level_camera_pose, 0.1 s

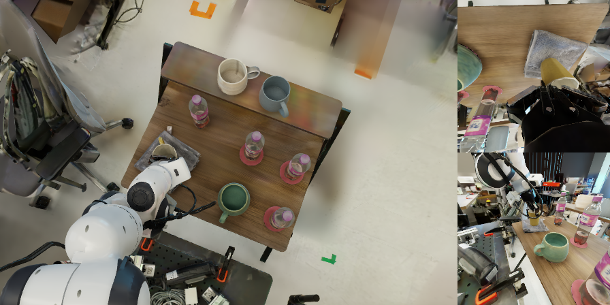R -178 1154 257, 10 89 45, -91 -10 40, 8. Camera 1264, 0 97 24, 100 0 0
R456789314510589545409490540008

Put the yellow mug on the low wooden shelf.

R456786314510589545409490540000
